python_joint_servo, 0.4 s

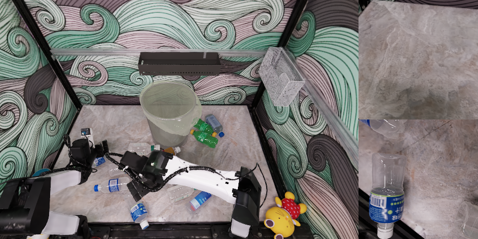R joints 70 100 93 -67 4 31, 142 51 184, 17 23 -96, 63 -78 -8, 91. L joints 3 82 26 28 -7 -3, 384 335 112, 88 15 -46, 16 -99 -1, 94. Camera -128 -64 881, 65 -1 -76, -1 -100 1
right.servo_j([1.220, 1.749, 1.616, -1.162, 0.067, 0.541])
right.gripper.move(0.091)
left.servo_j([0.045, 1.438, 0.460, 0.493, -0.127, -0.060])
left.gripper.move(0.094)

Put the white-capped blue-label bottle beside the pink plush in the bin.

right.servo_j([1.365, 1.851, 1.515, -0.990, 0.062, 0.812])
right.gripper.move(0.092)
